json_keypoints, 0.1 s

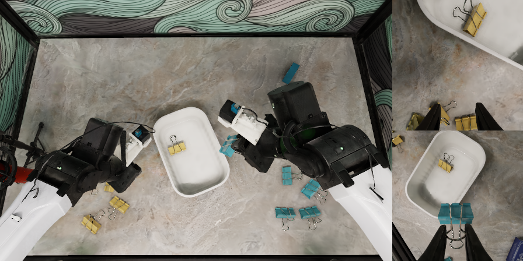R 311 -97 207, 24 49 -84, 83 -55 -8, 20. L 274 169 102, 19 -21 -96, -65 -76 4, 44. Camera 166 -4 753, 30 1 -95, 0 -100 -1
{"right": {"points": [282.5, -155.0, 308.4, 294.3, -85.7, 209.1, 327.6, -107.8, 205.8]}, "left": {"points": [251.3, 194.3, 216.7, 252.7, 144.6, 102.8, 294.6, 193.4, 100.2]}}

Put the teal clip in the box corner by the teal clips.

{"right": {"points": [256.3, -192.7, 306.6, 276.8, -123.6, 210.1, 294.3, -133.5, 208.8]}, "left": {"points": [265.6, 178.2, 219.3, 275.4, 131.8, 104.3, 311.8, 185.8, 104.1]}}
